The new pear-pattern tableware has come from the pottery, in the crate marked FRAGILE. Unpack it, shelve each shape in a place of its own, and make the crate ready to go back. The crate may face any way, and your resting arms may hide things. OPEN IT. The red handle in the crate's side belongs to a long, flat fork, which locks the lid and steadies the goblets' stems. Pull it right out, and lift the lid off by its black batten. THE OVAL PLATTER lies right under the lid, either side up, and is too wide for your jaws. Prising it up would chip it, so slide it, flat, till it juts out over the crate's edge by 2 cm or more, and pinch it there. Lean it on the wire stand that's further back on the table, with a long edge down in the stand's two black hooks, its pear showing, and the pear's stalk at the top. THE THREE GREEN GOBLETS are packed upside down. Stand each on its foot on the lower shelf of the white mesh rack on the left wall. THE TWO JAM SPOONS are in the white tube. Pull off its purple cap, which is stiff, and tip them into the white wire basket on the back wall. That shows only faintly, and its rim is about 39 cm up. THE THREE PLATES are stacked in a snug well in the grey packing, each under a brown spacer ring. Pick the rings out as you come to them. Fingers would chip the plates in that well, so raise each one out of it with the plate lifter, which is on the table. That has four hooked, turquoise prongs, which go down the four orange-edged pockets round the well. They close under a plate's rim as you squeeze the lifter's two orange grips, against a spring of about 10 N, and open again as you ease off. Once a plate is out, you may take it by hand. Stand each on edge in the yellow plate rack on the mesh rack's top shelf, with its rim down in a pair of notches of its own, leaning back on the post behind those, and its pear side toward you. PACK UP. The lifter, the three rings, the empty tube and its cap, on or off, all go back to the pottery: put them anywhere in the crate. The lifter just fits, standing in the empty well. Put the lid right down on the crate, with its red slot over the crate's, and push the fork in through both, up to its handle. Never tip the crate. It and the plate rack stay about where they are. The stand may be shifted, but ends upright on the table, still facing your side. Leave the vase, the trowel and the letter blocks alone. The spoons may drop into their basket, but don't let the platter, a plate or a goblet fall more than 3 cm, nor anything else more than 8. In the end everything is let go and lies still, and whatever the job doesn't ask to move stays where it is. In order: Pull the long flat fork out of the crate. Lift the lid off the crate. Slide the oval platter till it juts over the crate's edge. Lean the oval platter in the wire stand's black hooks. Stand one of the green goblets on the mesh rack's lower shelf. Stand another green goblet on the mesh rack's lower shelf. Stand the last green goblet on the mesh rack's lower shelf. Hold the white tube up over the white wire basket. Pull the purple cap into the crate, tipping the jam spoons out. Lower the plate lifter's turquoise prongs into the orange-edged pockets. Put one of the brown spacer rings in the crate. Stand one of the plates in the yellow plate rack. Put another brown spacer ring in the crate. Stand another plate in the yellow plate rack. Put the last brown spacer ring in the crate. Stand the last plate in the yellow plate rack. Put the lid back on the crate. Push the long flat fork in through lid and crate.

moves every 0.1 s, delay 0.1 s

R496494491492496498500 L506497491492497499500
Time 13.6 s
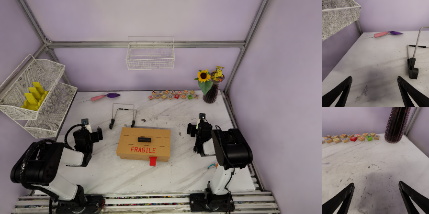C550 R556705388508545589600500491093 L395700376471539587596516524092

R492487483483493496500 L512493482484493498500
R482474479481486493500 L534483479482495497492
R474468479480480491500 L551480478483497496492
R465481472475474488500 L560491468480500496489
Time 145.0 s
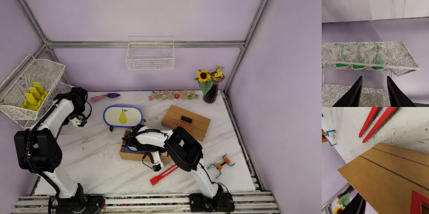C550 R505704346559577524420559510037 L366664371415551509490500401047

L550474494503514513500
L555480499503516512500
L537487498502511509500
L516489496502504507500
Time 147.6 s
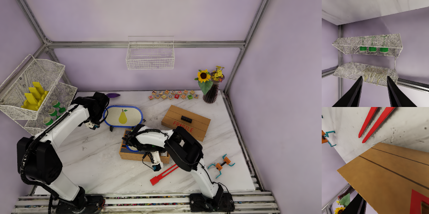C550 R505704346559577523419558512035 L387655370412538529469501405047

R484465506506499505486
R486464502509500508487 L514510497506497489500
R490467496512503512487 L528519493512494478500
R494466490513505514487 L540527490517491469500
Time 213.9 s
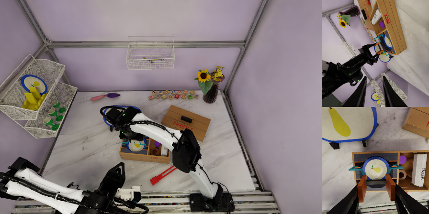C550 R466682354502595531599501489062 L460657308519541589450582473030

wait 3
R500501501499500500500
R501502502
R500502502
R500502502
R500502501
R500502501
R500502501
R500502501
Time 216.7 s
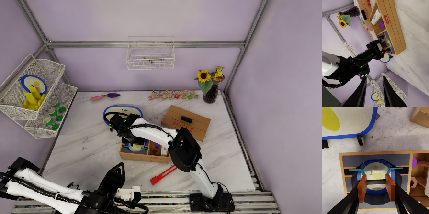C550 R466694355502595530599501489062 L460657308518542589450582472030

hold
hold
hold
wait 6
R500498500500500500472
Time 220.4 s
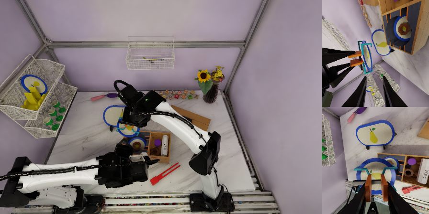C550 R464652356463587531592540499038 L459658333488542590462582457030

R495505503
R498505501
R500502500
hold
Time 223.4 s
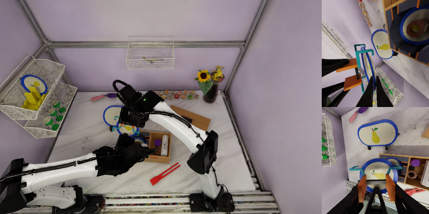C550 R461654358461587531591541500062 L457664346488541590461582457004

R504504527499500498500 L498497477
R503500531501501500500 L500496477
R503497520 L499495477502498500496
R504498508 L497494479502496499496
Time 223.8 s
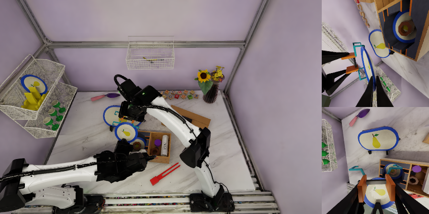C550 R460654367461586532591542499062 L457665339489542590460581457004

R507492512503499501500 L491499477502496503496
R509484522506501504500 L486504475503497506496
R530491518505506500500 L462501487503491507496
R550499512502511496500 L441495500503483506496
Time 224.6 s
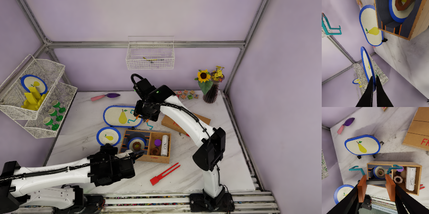C550 R481657368472590534593534487062 L436665335469544584476583449004

R582514488498520487500 L447469523521472486496
R584518486496520486500 L460460527528471479496
R585519484496520485500 L473453533534470475496
R584517483496519485500 L480446538539470472496
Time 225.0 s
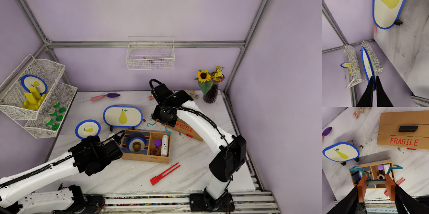C550 R505662364488593534592523468062 L417659342450538578507591460004

R584516482496518485500 L480441541543469471496
R584517482495518485500 L478440541545468470496
R583518480494519486500 L474438542546468470496
R581519478493519486500 L471437543547469471496
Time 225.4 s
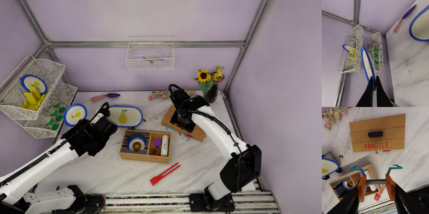C550 R529668361505595531586512450062 L409643354434528570543590504004

R556513481495512489500 L468438544548471472496
R533506485496505492500 L467440545549472473496
R515501489498500494500 L464443545550474475496
R510500490498499495500 L462446545550475477496
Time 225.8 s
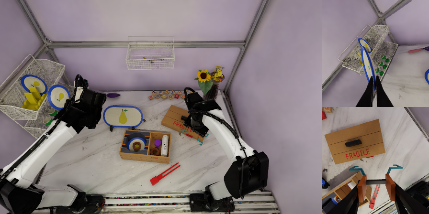C550 R544672358515595526578505438062 L398625368421520558557560557004

R510500490498500495500 L458453541546477482496
R510500490498500496500 L457455539542478485496
R508500491498500496500 L472471526528485491496
R506500493498500497500 L488485515517492495496
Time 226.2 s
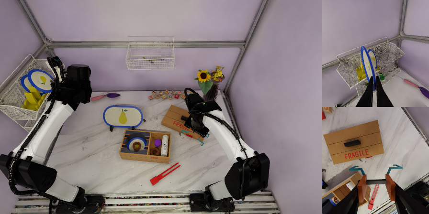C550 R545671357517595526578503438062 L383611381411514544546517587004

R504501496 L500497505507497499496
R502501498 L503499504503499500496
L503500503
L503501503
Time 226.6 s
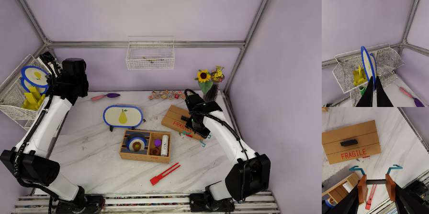C550 R546671355519595525579500438062 L381608383410512541542507590004

L503502503
L503502503
L503502503
L502501502
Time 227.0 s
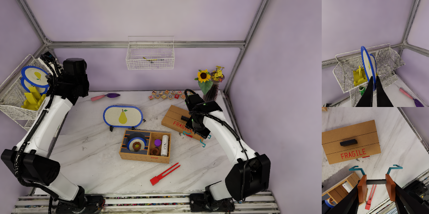C550 R546671355519595525579500438062 L381608383409511541541507591004

hold
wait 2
L487498502500502500496
L474497504500505500496
L462501503499505499496
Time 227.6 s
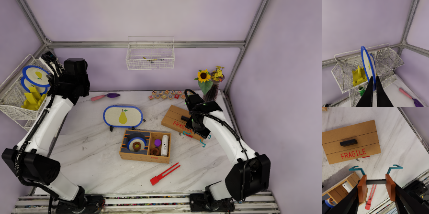C550 R546671355519595525579500438062 L380609384410511541542507590004

L454501497499504499496
L458501493501503497496
L464505491501503495496
L477509493502503492496
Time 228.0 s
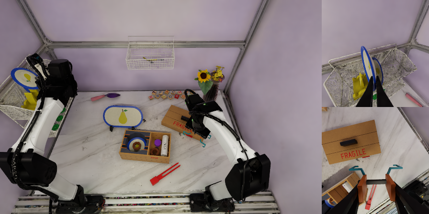C550 R546671355519595525579500438062 L366611384409514539540508591004

L487514495502503489496
L496521496502503486496
L499524497502503484496
L498525496501502483496
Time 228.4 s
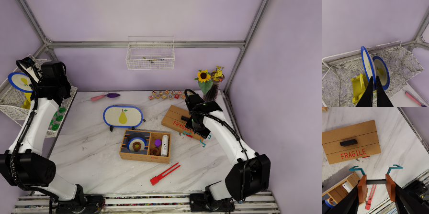C550 R546671355519595525579500438062 L362616383411521540541503591004

L498528496500501483496
L497529493495500485496
L497529490490499486496
L496519497489499490496
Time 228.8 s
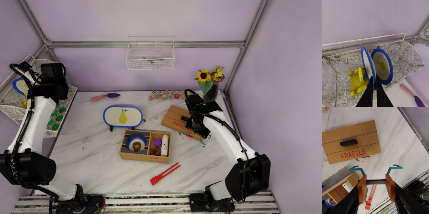C550 R546671355519595525579500438062 L362622381414533540541498591004

L496510504490499493496
L498506504493500496496
L499506500495501497496
L499507498497501497522
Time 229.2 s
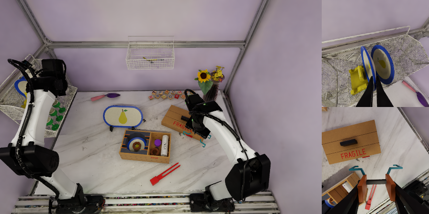C550 R546671355519595525579500438062 L361623383416540536540502592004

L499506498498501497522
L499505498498500498517
L499505498498501498500
L499506498498501498500
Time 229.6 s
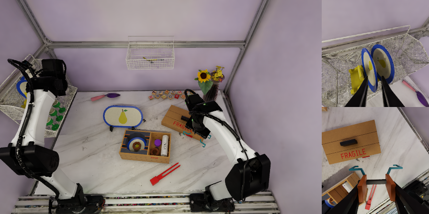C550 R546671355519595525579500438062 L361623383416540536540502591025

L499506498498501498500
L498505498
L498504498
L509499490497498500500
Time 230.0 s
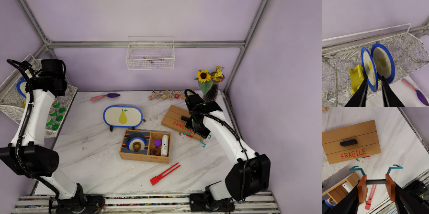C550 R546671355519595525579500438062 L361624383417542536541503591025

L519494482496496501500
L530487479498496504500
L538482480500496507500
L553496484495504507500
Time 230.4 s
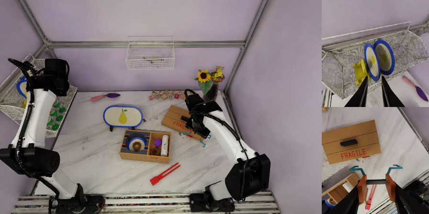C550 R546671355519595525579500438062 L367623379417543535540504591025

L564506487491511507500
L569524484483521503505
L566536477477527499505
L560541472474531495507
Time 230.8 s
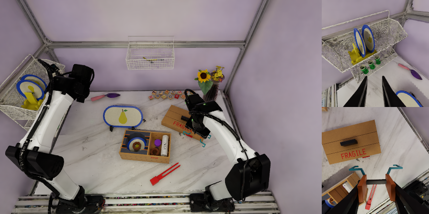C550 R546671355519595525579500438062 L389628377422545543555516582028

L561542473472534492505
L564545475471536492507
L568550477469538492505
L569554477468539492507
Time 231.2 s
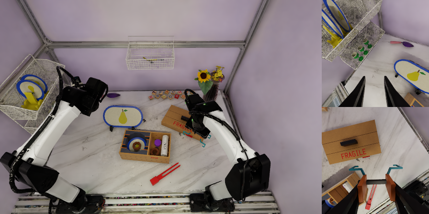C550 R546671355519595525579500438062 L408641370442563551580530553037

L569554476468539491500
L569552475468540491506
L571552475468540491500
L571554475468541491507
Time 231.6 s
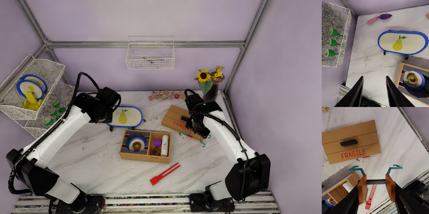C550 R546671355519595525579500438062 L428656364468583546595531509045

L571556474467541491505
L570553475469540491507
L571548478472540490505
L569545486477535489506
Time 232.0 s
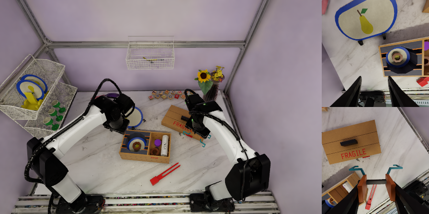C550 R546671355519595525579500438062 L448673358488596524592520465053

L566541493483530489500
L545541494488521492500
L526542491491514496500
L511533492494508498500
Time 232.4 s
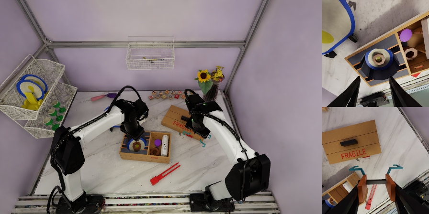C550 R546671355519595525579500438062 L464688356499600507580504441057

L505527494496505499500
L504520497498504499500
L503516497498503500500
L503512496498503500500
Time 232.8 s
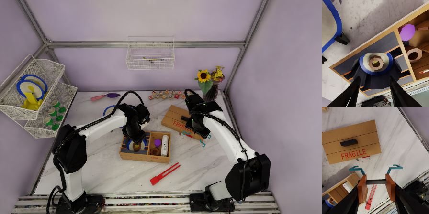C550 R546671355519595525579500438062 L465695355501600504578502438057

L503509496498503500500
L502508495498502501500
L501507495498502501500
L501507494498502501500
